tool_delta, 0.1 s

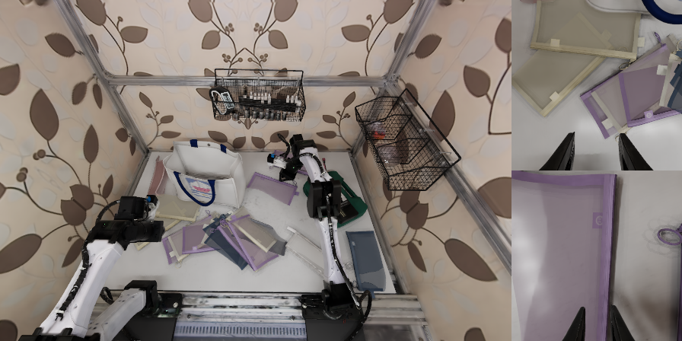R 118 849 646, -38 92 8, 37 7 93, 22. L -357 745 334, 0 91 41, 100 1 -3, 40. Camera 896, -1 78 63, 100 1 0

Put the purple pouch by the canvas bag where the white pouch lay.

R498509508499504501501 L500500500500500500499
